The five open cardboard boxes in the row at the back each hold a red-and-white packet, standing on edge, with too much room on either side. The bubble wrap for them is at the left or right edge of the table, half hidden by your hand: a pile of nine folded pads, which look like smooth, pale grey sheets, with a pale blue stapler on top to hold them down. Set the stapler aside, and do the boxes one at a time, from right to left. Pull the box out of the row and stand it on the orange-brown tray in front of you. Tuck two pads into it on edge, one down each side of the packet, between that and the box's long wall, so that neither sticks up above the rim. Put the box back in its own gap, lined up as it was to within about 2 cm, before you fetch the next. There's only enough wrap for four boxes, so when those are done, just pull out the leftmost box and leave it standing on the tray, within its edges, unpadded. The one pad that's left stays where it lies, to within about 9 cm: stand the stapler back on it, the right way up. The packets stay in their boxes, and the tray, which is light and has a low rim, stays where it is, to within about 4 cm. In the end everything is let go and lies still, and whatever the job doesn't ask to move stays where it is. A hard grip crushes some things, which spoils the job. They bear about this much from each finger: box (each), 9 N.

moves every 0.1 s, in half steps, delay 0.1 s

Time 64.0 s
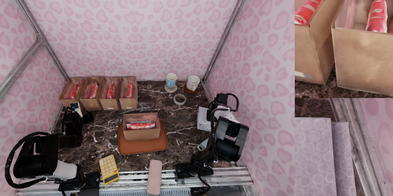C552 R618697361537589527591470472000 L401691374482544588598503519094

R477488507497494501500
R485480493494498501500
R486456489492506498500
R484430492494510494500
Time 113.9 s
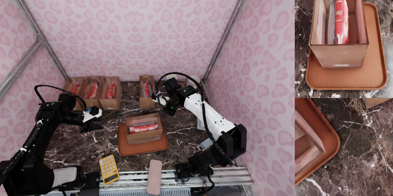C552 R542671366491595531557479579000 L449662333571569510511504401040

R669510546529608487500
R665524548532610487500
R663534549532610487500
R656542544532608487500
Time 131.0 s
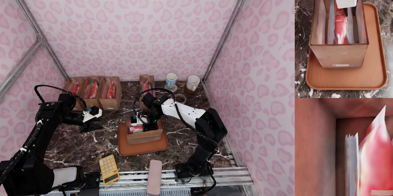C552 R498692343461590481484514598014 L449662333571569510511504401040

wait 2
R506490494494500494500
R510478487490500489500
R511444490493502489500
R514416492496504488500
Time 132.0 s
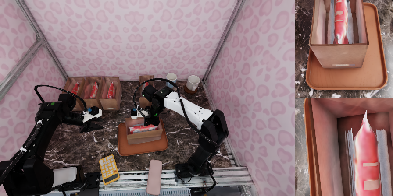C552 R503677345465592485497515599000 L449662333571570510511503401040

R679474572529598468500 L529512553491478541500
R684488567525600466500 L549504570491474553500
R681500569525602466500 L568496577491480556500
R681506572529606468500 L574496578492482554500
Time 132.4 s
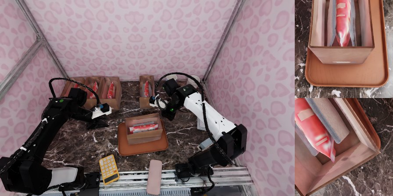C552 R532670355476596512545500589000 L458662336557582507512500401040

R677516574533606469500 L559500565496486540500
R673520581537608471500 L544500543498492527500
R668532582539608470500 L517502522499492516500
R667540584542610470500 L504500517500494507500
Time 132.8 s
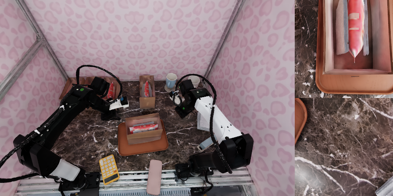C552 R560674362501596527583485553000 L470661345543590506512501401040

R660550575541608469500 L497502512501496506500
R659558570538606469500 L499502509
R639558557530592471500 L500502512
R623552545524578473500 L500502512
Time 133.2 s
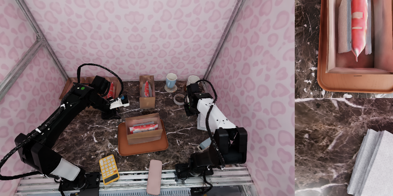C552 R586687367531591527595468499000 L470661345541591506514500401040

R587534530518554478500 L500502512
R562524517510536483500 L501502510
R541508509508522486500 L501502506
R531500507507514488500 L502500504
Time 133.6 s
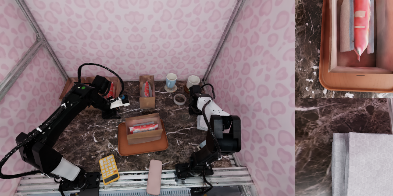C552 R594693368541589521591464479000 L470661346540592507514501401040

R526494507507510488500
R525492506506508490500 L502500504
R523494505505508489500 L502500504
R523494505505508489500
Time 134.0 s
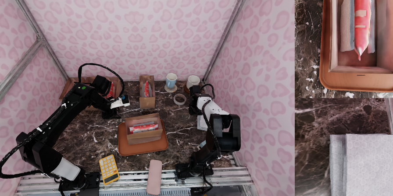C552 R595693368542588521590463477000 L470662346539592507515501401040

R518494504504506490500
R512496503504504493500
R507498500
hold
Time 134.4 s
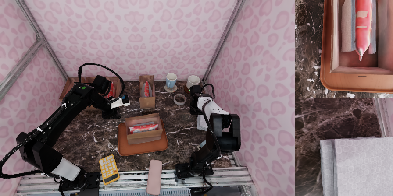C552 R597692369545586522588460474000 L470661347540592507515502401040

hold
hold
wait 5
L512504512501498498492
L523508524505496496492
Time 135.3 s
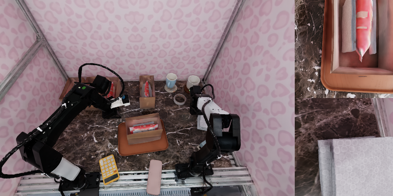C552 R597692369546586522588459474000 L470661347540591507515502401038

L550522540507496497495
L571534553508496495500
L585548560507496497500
L591552566507496497500
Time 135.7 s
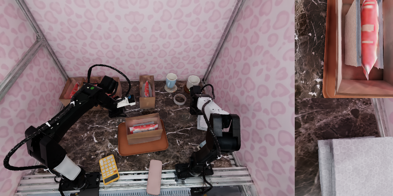C552 R597692369546586522588459474000 L480668352540591507514501401032

L582548558507496497500
L573544550508498495500
L552542534508496495500
L542540528508496495500
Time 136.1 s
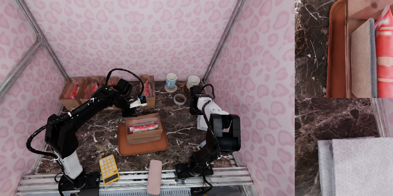C552 R597692369546586522588459474000 L492678358541591506513501401032

L532544520507498497500
L526556511
L516558505500498504500
L511552502
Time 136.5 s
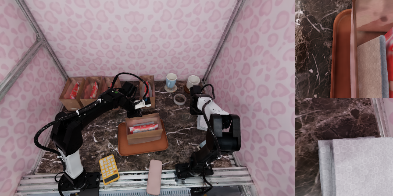C552 R597692369546586522588460474000 L497684359542590508513503401032

L506542501498498503500
L503538499
L497532498498498503474
L493526496497498505474
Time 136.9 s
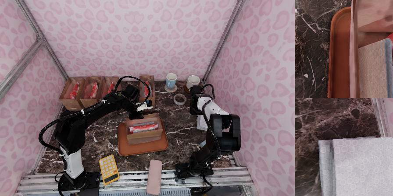C552 R597692369546586522588460474000 L499688359542591508513502401024

L493516489491500504489
L491510485482500503500
L490510486479500504500
L487510487479500504500
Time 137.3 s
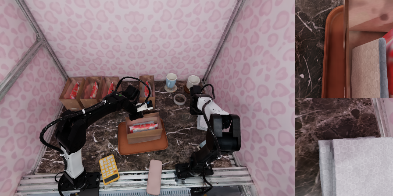C552 R597692369546586522588460474000 L499689359541591505514499401004

L483498482481500505500
L477484481484498507500
L476450490490490505500
L478418501498482503500
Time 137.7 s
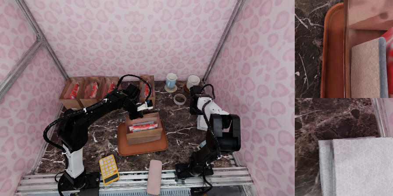C552 R597692369546586522588460474000 L498689358539592501514495401004

L461402521507454497500
L442398533513428494500
L416414521512410491500
L405430517512402491500
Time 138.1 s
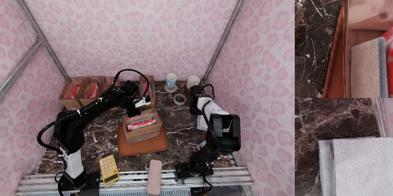C552 R597692369546586522588460474000 L491679360534593511539497408004

L403452508510400492500
L406466508510400492500
L410470505511400493500
L411468504513398494500
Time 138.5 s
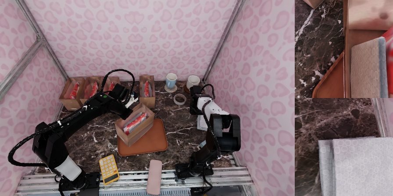C552 R597692369546586522588460474000 L478677358525594523572498431004

L417462501516400493500
L420462496516400493500
L432466489514412492500
L441470485513422494500
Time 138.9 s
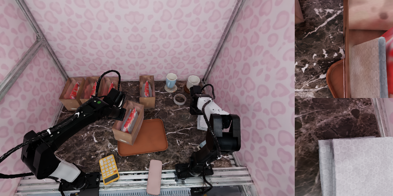C552 R597692369546586522588460474000 L466676357510594534595500470004

L460474489512444496500
L475474494512464496500
L484474499512478496500
L485474505512486496500
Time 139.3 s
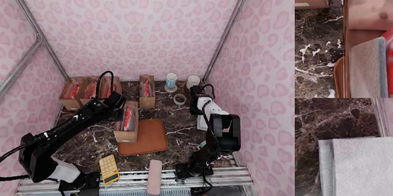C552 R597692369546586522588460474000 L462676355502594535600500494004

L487474506512490496500
L487474506513492498500
L487474506513494498500
L489476507511494497500
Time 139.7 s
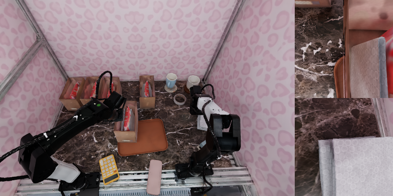C552 R597692369546586522588460474000 L461675355502593536600499497004

L494484506508496498500
L499494506
L501500506
L501500506
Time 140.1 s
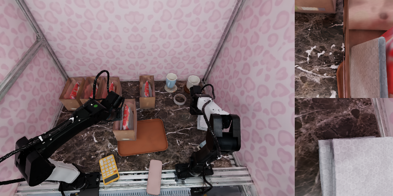C552 R597692369546586522588460474000 L460672355502592540600499499004

L504500505
L505500503
L503502502
hold
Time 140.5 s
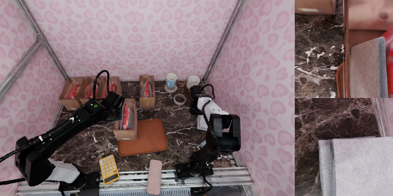C552 R597692369546586522588460474000 L460672355502591541600498499004

hold
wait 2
L503502514500504500500
L507500528500506500500
L508502564498508499500
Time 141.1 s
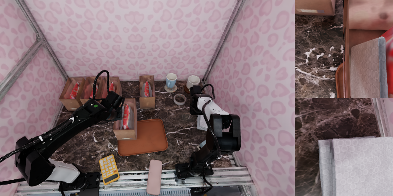C552 R597692369546586522588460474000 L460672356502591541600498498004

L508500594498510499500
L509492623499508497500
L511486631502510497500
L512486629500510496500
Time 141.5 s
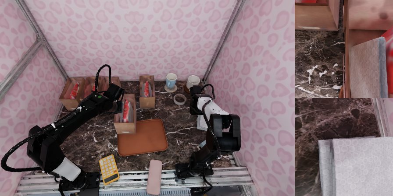C552 R597692369546586522588460474000 L459675373500592539600501499004

L508490625498510496500
L503496617494510499500
L500502610490508501500
L499506605488508500500
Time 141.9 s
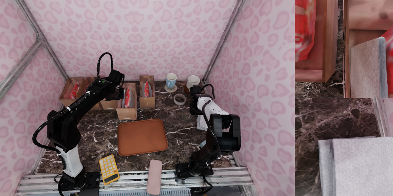C552 R597692369546586522588460474000 L459674395500592540600500499004

L500508603489508498500
L503518598495508497500
L504528592500506496500
L507544565502506497500
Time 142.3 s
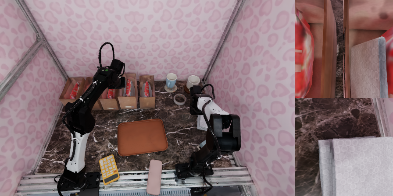C552 R597692369546586522588460474000 L459675416501590543600499499004

L508550547503506495500
L508554526500506496500
L508554521501506494500
L505552515500506496500
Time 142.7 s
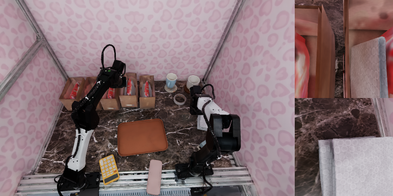C552 R597692369546586522588460474000 L459682420501591542600500499004

L505540508500506496500
L503522507501504494500
L506510506503504495500
L503512499498504496500
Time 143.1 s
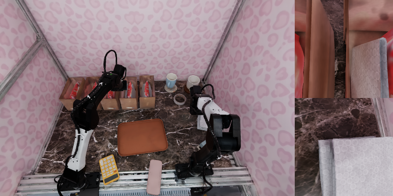C552 R597692369546586522588460474000 L459690421501591541600500498004

L503512495495504497500
L501512494495504497509
L501512494495504497509
L501514491495504497506
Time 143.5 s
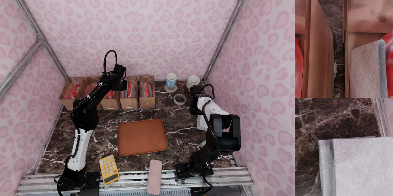C552 R597692369546586522588460474000 L459690421501590543600499498009

L498516487491504499500
L498516485491504499500
L497508486491504499500
L493500477487502502500
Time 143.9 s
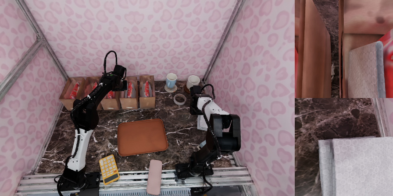C552 R597692369546586522588460474000 L459691422503590543600498498012

L490492466485502505500
L493464465488502504500
L497438467493502503500
L497410475502502501500
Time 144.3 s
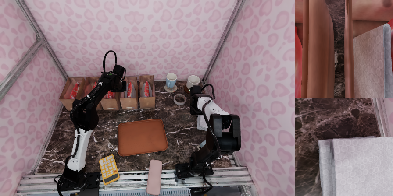C552 R597692369546586522588460474000 L458690418502593537600499497012

L496396479507502500500
L468396457509502501517
L442402434508502502517
L411418400501500506509
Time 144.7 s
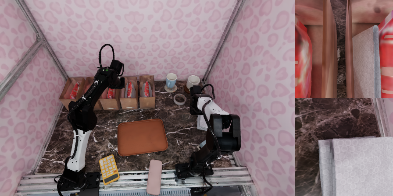C552 R597692369546586522588460474000 L454677411502593537600499497029

L400424399501500506500
L412440410500500504500
L425456423500500504500
L451474446
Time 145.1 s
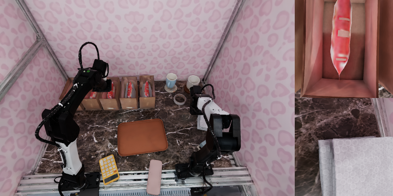C552 R597692369546586522588460474000 L439665397499593538600501500029

L468490461496500502500
L487498480
L496506488
L500506493
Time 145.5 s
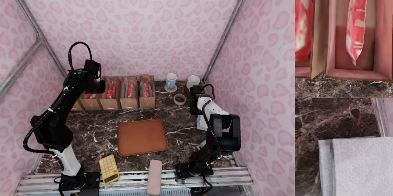C552 R597692369546586522588460474000 L434662391499592538600501501029

L500504493
L500502493
L499502494
L500500496
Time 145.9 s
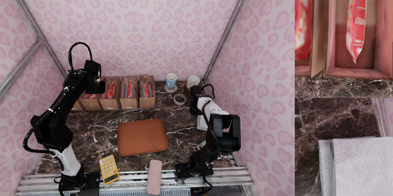C552 R597692369546586522588460474000 L434662391499593537600501500029

hold
hold
hold
hold
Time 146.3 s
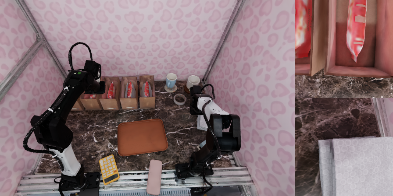C552 R597692369546586522588460474000 L434663390498593537600502500029

R506500501501496503500 L499502513502504501490
R513502501502494504500 L497508524502506501490
R540504489504492509500 L488522554500508500495
R561506481507492511500 L478536585500508500500
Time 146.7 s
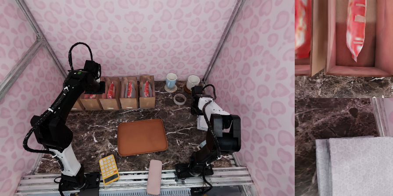C552 R600693367544587522589461475000 L433663391499593537600502498020

R594504466510494514500 L469552619501508498500
R609504461513496513500 L468564633500508500500
R610510462514500508500 L476566619504506500500
R601518470513500506500 L484566598507504500500
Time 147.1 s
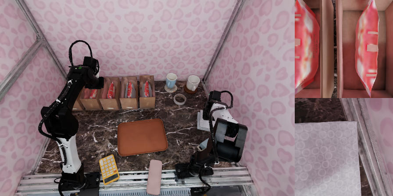C552 R616695358541589521589467468000 L428669407499593537600503497020

R560532490511498502500 L495560558
R531544503507498500500 L499550544504502498500
R503550507502496501500 L500536531
R493550503497496505500 L497538520498500499500
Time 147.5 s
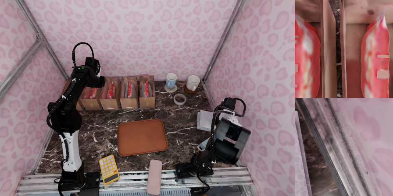C552 R627701351540589521588469463000 L426675414499592539600503495020

R496528507 L498540515
R498516511 L499538513
R497510512 L499536513
R497510512 L497536512
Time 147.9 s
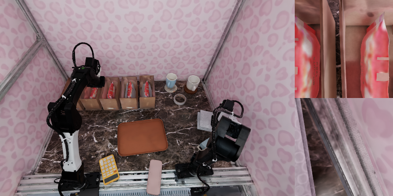C552 R627703351539590520588469464000 L426675414499592539600503495020

R496510510 L499536513
R496510510 L499536513
R498510508 L497534512
R497506505 L498520508
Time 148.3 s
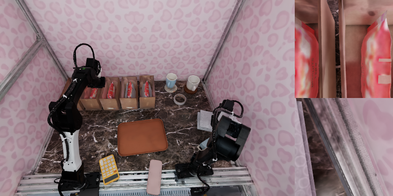C552 R627704352539590521588470464000 L426678415499593537600503495020

R499504502 L499504506
L501494503
L502494501
L502496501
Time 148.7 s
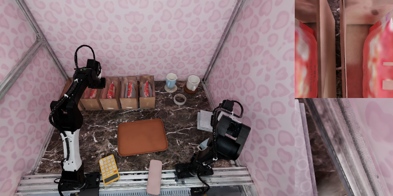C552 R627704352538590521589471465000 L426681416499593537600502495020

L500496500
L500496500
L500496500
L500496500
L500496500
L500496500
L501496498
L500496500
R489498510501496498500 L503502507503500499500
R480498521504490498500 L503508514504500500500
R467496534504486498500 L503520518
R463492541505482496500 L503536518
R462488542507482497500 L503552514
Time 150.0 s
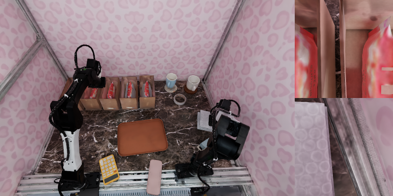C552 R622705356537590524591471471000 L426680418500592540600502495020

R465488542507484497500 L503564511
R468490532504486498500 L501562506
R468492525503486499500 L501554506496500500500
R481482507498496499500 L504540505496500500486
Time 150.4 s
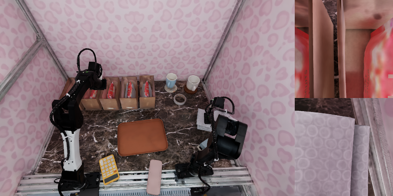C552 R617705360535589528593470478000 L426687419500592539600502495020

R492472490494502499500 L507530504497500498486
R484448488493514493500 L509524501498500492495
R475422494495522485500 L513520498497502486500
R441418515499524478500 L512520496494502482500
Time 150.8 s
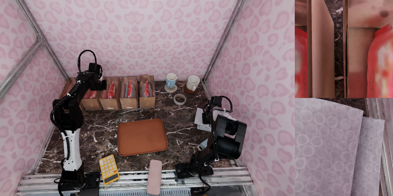C552 R612702360536590523593468480000 L426689419501592538600501496004

R419430525501524475500 L510520492493502481500
R425456522502518482500 L505510484490500489500
R447472517500514488500 L503500476487498494500
R482484506501512494500 L502474473488498500500
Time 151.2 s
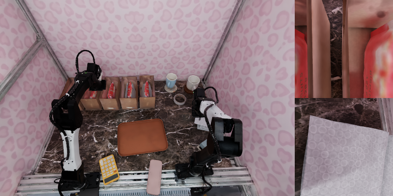C552 R597694367542587524590462480000 L426689419505592538600497495004

R499482506503508495500 L502446471489498503500
R504482505505506496500 L503418469501498503500
R504482505505506496500 L506396471511498505500
R504482505505504496500 L506404440515498502500
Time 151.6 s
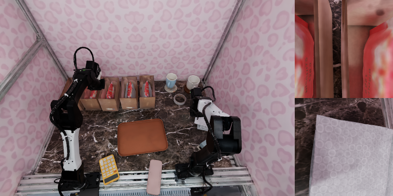C552 R596694367544587522589461478000 L425685415504595532600498496004

R504482505502504497500 L505400412522498499500
R504482505502504497500 L508412380520498498500
R504482505503504495500 L511424380523498498500
R504484505502504497500 L509440386520498498500
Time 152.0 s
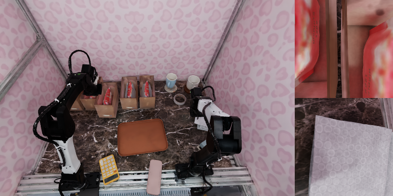C552 R596694367544587522589461477000 L424679396502595530600499496004

R503490502 L508456385517498499500
R502494501 L507464382515498498500
L506466379513496498500
L505464388514496497500
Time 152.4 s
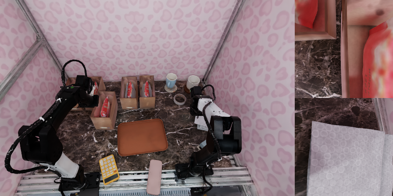C552 R597692367545586523588460476000 L425677373503595530600499495004

L506466398514496497500
L505474423513496498500
L506480448511498497500
L505484477508498498500
